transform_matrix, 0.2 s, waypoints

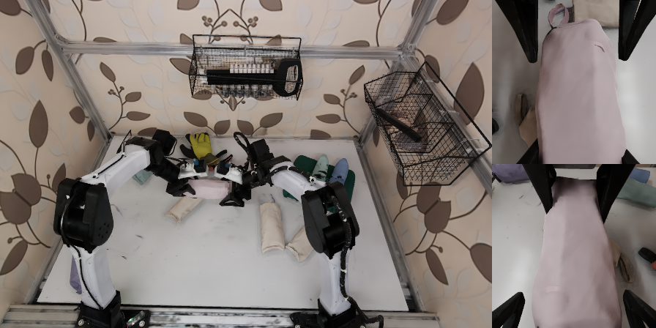R 377 11 121, -1 81 -58, 100 0 -1, 95. L 378 107 126, -1 -62 -79, -100 0 1, 50. Camera -142 -67 885, 64 1 -77, 2 -100 0
right matrix: 0.010 1.000 -0.009 0.377 0.584 0.001 0.811 0.011 0.811 -0.013 -0.584 0.121; gripper: 0.095
left matrix: 0.008 -1.000 -0.006 0.378 -0.788 -0.003 -0.615 0.107 0.615 0.010 -0.788 0.126; gripper: 0.050

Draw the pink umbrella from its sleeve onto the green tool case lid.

right matrix: 0.012 1.000 -0.009 0.378 0.586 0.000 0.810 0.011 0.810 -0.015 -0.586 0.122; gripper: 0.053
left matrix: 0.011 -1.000 -0.007 0.378 -0.792 -0.005 -0.610 0.108 0.610 0.012 -0.792 0.126; gripper: 0.043
